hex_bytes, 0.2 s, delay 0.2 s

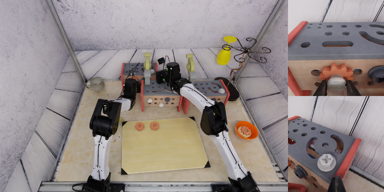R 74 677 769, -46 37 81, 87 1 49, 0. L -82 723 742, 4 27 96, 100 0 -4, 26. Camera 848, -2 76 65, 100 2 0

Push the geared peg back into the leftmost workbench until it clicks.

7FF8007FA800800800FFF8647A584480986F7DCE5F
